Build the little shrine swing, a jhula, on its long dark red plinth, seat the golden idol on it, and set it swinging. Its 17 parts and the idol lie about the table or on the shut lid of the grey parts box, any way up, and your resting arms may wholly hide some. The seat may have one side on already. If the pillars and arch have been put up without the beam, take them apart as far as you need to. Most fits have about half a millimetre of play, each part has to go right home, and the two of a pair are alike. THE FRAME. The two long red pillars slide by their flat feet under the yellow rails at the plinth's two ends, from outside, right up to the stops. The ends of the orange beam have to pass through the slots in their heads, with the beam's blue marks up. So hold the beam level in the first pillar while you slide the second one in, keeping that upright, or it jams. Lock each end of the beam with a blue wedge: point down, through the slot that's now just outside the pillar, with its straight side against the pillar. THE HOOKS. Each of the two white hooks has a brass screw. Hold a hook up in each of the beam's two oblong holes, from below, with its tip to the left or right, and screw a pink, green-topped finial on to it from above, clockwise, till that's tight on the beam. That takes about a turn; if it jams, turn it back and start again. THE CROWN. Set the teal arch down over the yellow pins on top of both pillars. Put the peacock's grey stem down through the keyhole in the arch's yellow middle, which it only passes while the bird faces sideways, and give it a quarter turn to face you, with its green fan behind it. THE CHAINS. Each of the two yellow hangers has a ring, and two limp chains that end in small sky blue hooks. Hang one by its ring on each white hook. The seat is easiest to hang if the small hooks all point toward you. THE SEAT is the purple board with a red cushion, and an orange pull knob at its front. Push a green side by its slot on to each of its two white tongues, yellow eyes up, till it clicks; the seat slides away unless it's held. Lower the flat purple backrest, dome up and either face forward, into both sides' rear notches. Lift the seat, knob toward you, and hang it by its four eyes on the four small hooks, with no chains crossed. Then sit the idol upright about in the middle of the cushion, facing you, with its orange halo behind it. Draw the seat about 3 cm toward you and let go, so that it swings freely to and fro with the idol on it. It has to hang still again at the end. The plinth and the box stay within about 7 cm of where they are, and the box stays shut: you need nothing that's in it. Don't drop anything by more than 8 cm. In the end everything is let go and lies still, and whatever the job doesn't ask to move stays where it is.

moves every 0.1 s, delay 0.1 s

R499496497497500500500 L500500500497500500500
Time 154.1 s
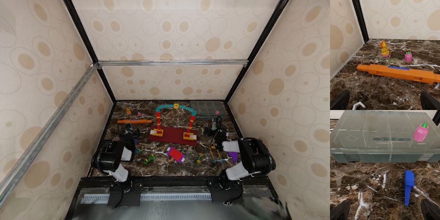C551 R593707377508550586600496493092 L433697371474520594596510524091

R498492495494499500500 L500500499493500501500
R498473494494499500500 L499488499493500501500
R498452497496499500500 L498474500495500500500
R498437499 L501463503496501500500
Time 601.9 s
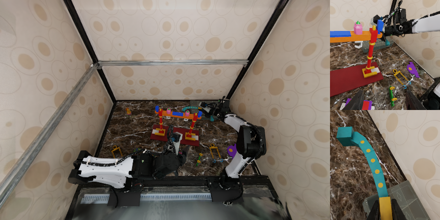C551 R567673402433538564542448574014 L521644310565530570576474441053

R487385488542493496490 L489508524489505500500
R487386481542494496490 L490503546487502503500
R488387476543495496490 L489504553486502505500
R489389469542495496490 L484500550487504503500
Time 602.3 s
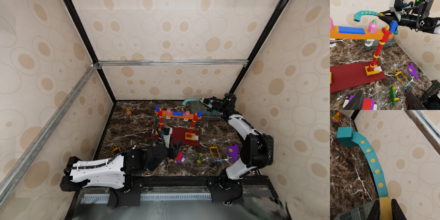C551 R564647398431518570537426556014 L513643325561534571579465450053

R490391464542496496490 L480499547487505502500
R490395458541496496490 L473497541488505500500
R491396454541497497490 L470492538489505497500
R492399448541498497490 L465492531489506496500
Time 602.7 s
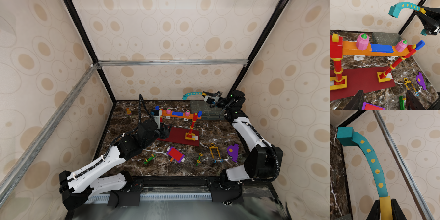C551 R560621387427495568532410528014 L497638346555540573582456462053

R494401444541499497490 L463492526489507495500
R496408447538504498490 L470503516482513495500
R498414452536508499490 L478513508475519494500
R487452474522513499490 L489521501466525489500
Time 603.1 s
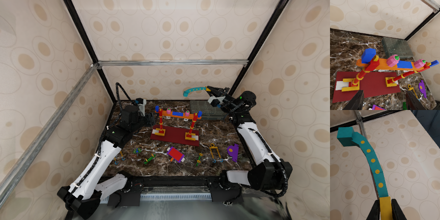C551 R557601373425478563529404501014 L481636357557548567579447470053

R477487496509518499490 L495524495460528484500
R462518512499520495490 L493513495461526474500
R457541524493523491490 L487500496464522466500
R457547518493523486490 L481487500472515463500
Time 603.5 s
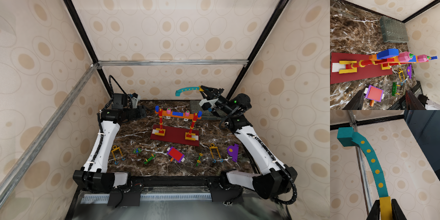C551 R541605371428480566525403499014 L474641362572555542566427482053

R457548511494522482490 L478478504479509463500
R463539500498519482490 L487480500487506473500
R468528493502515483490 L495484497494504484500
R483509497505511491490 L503489493497504490500
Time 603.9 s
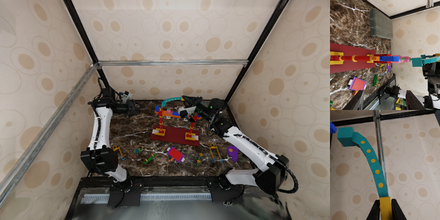C551 R522622370431500573507400507014 L466637366584543534548413492053

R494494501508508498490 L504492494497504492500
R504484507509507503490 L504495496497504492500
R508479509509506505490 L504496497497503492500
R508477508509505505490 L503497498497503492500
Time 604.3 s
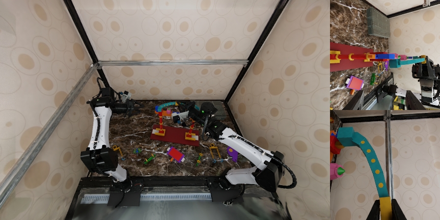C551 R518626369433503574502400506014 L466635365584543533548413491053

R507478506508505504490 L503498498497503493500
R508478505507505504490 L502499499497502493500
R508478504507505504490 L501500500497502495500
R508478504507505504490 L500499500499501497500
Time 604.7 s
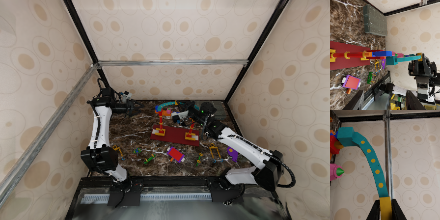C551 R518627370433503574502400506014 L467635364587538530542410492053

R508478504507505504490
R508478504507505504490
R507479504507504504490
R506481503506503503490
